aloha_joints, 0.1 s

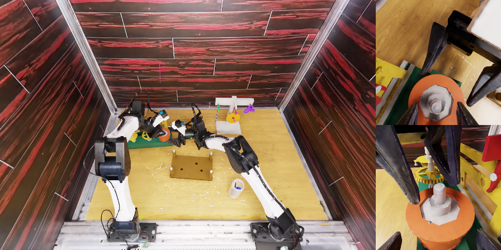R joints 35 154 112 25 -51 -12, 463 170 71, 6 98 -19, 100 -7 -1, 82. L joints 0 115 90 -42 34 52, 462 210 120, 32 -55 -77, -86 -51 0, 40. Camera -124 62 885, 63 0 -77, 0 -100 -1
[-0.007, 2.011, 1.576, -0.737, 0.592, 0.909, 0.43, 0.603, 2.687, 1.951, 0.431, -0.888, -0.214, 0.88]

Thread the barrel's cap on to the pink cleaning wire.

[-0.014, 2.027, 1.567, -0.710, 0.586, 0.905, 0.42, 0.618, 2.716, 1.992, 0.451, -0.860, -0.201, 0.88]
